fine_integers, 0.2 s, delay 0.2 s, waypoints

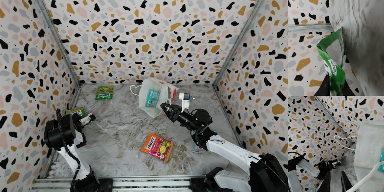R 303 -53 311, 57 81 10, 67 -39 -64, 19. L 404 488 61, 89 37 -28, -26 -10 -96, 15. Camera -126 62 895, 64 -2 -76, -1 -100 2
30270,-5263,31126,-15737,-2085,-11905,1870,40362,48797,6131,-16073,10810,-8015,1509

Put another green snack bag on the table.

30515,-5308,30770,-15864,-1537,-11625,1634,40027,48551,5805,-16158,10918,-8039,1208
